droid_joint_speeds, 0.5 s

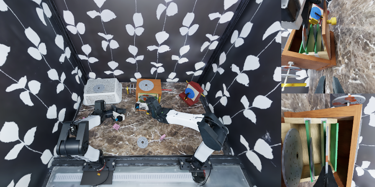R joints 47 98 61 5 33 -65, 383 -19 169, 87 15 -46, 47 -4 88, 3. L joints 1 86 35 9 59 98, 319 165 126, 39 -86 -33, -59 4 -81, 13. Camera -122 56 856, 64 -1 -77, -1 -100 1

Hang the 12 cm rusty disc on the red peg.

[0.10, -0.15, 0.02, -0.32, 0.08, 0.12, 1.00, 0.00, 0.00, 0.00, 0.00, 0.00, 0.00, 0.87]
